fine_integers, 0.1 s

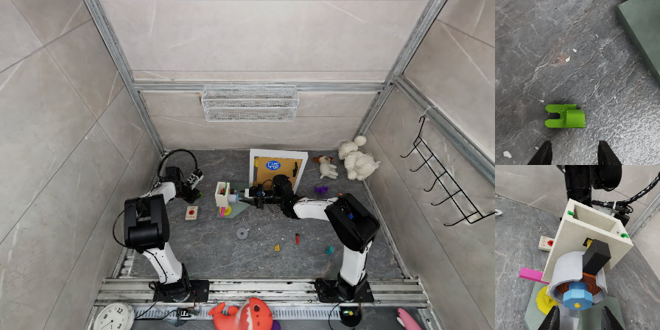R 329 80 154, 16 96 -22, 92 -7 40, 35. L 404 315 53, 43 -29 -86, -56 -83 0, 36. Camera -120 63 901, 64 0 -77, 0 -100 0
32939,8038,15402,-12777,-16431,-14634,3513,40373,31485,5328,27618,-8430,7630,3638

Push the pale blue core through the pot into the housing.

32960,7996,15097,-12949,-16414,-14483,3488,40348,31476,5313,27618,-8428,7629,3668
